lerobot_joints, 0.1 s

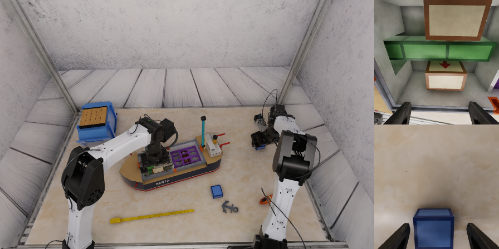R joints -15 128 100 -47 -8 -29, 476 -416 27, 28 6 -96, 24 -97 1, 75. L joints -38 118 101 -78 3 -54, 295 69 97, -8 1 -100, 29 -96 -3, 70. Camera -136 -49 865, 66 -1 -75, -2 -100 -1
{"right_j1.pos": -15.3, "right_j2.pos": 128.2, "right_j3.pos": 99.6, "right_j4.pos": -46.7, "right_j5.pos": -7.7, "right_j6.pos": -29.2, "right_grip.pos": 81, "left_j1.pos": -37.7, "left_j2.pos": 117.8, "left_j3.pos": 101.2, "left_j4.pos": -77.7, "left_j5.pos": 3.0, "left_j6.pos": -54.4, "left_grip.pos": 75}

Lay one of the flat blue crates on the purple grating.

{"right_j1.pos": -15.0, "right_j2.pos": 128.6, "right_j3.pos": 98.3, "right_j4.pos": -46.0, "right_j5.pos": -7.3, "right_j6.pos": -29.0, "right_grip.pos": 82, "left_j1.pos": -37.6, "left_j2.pos": 117.3, "left_j3.pos": 104.6, "left_j4.pos": -78.0, "left_j5.pos": 0.4, "left_j6.pos": -53.8, "left_grip.pos": 76}
